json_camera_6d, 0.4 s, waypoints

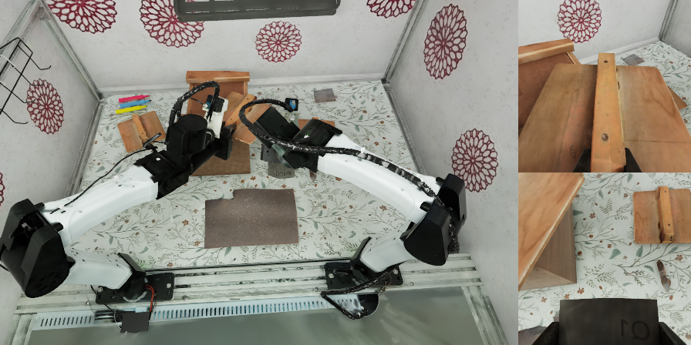R 59 -66 783, -3 -15 99, 99 11 5, 64. L -79 -117 791, 44 -52 73, 89 38 -26, 19. Camera 861, -2 -53 -85
{"right": {"position": [0.059, -0.066, 0.783], "rotation": [0.115, -0.982, -0.148, 0.993, 0.109, 0.050], "gripper": 0.064}, "left": {"position": [-0.079, -0.117, 0.791], "rotation": [0.143, -0.763, -0.630, 0.887, 0.381, -0.260], "gripper": 0.019}}

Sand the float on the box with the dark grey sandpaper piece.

{"right": {"position": [0.046, -0.126, 0.762], "rotation": [0.177, -0.978, -0.113, 0.984, 0.179, -0.009], "gripper": 0.057}, "left": {"position": [-0.079, -0.117, 0.791], "rotation": [0.144, -0.764, -0.629, 0.887, 0.382, -0.260], "gripper": 0.000}}
